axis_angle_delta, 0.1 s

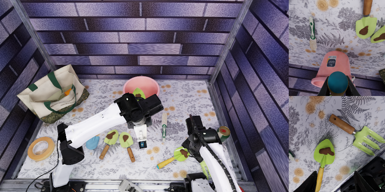R 145 -316 124, 18 -15 -97, -75 -67 -3, 60. L 241 -64 223, 37 -7 -93, -11 99 -12, 24. Camera -142 -85 881, 64 1 -77, 1 -100 0

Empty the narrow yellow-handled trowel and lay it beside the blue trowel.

right position: 0.0 0.0 0.0; gripper: 6.0
left position: 3.3 -2.0 0.3; rotation: -0.99 0.08 0.10 7.1; gripper: 0.0
